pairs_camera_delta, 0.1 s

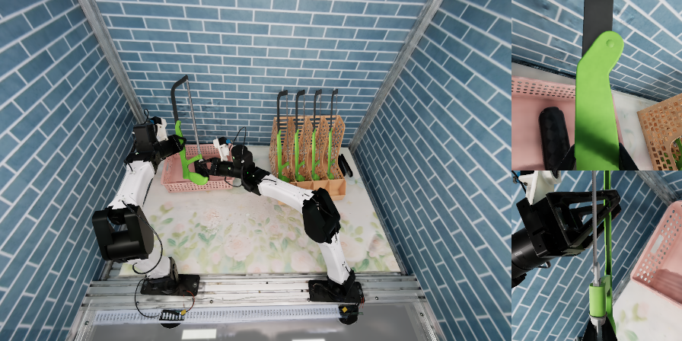R -209 -24 807, -96 -16 25, 24 8 97, 5. L -303 -118 855, 30 -37 88, 87 -28 -41, 29. Camera 882, 5 -62 -78

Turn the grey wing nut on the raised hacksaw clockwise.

R: position x=+0 y=-2 z=-2 rotation rx=-2.4 ry=-13.6 rz=+2.1 grip=-5 | L: position x=+11 y=-2 z=+15 rotation rx=+2.4 ry=+12.1 rz=-0.7 grip=-29
